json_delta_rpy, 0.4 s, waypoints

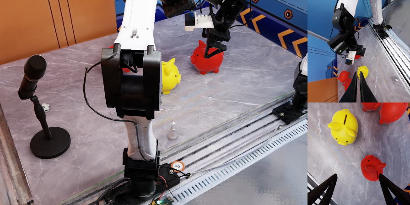R 277 -104 163, 36 18 -91, 82 -53 22, 94. L 180 51 375, 14 -79 -60, -82 25 -52, 7. Camera -416 520 712, 64 -39 -66, -52 -86 0

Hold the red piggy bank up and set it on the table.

{"right": {"position": {"x": 18.2, "y": -66.7, "z": -17.9}, "rotation": {"roll": -12.3, "pitch": -1.3, "yaw": 7.4}, "grip": 1.00}, "left": {"grip": 0.09}}
